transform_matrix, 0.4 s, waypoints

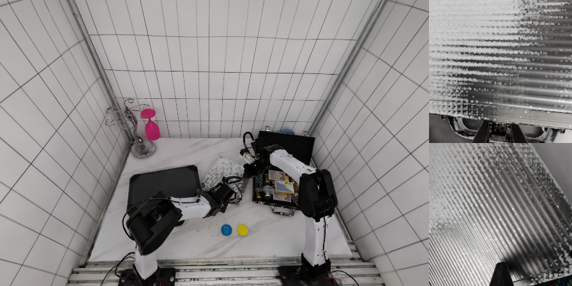R 414 -110 80, 9 39 -92, 45 -84 -31, 0. L 317 30 30, 58 -14 -81, -39 -91 -12, 20. Camera -100 76 877, 68 -3 -73, -2 -100 2
right matrix: 0.886 0.454 0.092 0.414 0.387 -0.835 0.391 -0.110 0.255 -0.311 -0.916 0.080; gripper: 0.000
left matrix: 0.719 -0.388 0.576 0.317 -0.380 -0.914 -0.141 0.030 0.581 -0.117 -0.805 0.030; gripper: 0.020

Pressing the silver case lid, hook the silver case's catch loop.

right matrix: 0.901 0.433 0.018 0.402 0.400 -0.846 0.352 -0.114 0.168 -0.310 -0.936 0.053
left matrix: 0.835 -0.427 0.347 0.321 -0.441 -0.896 -0.040 0.028 0.328 -0.120 -0.937 0.022; gripper: 0.017
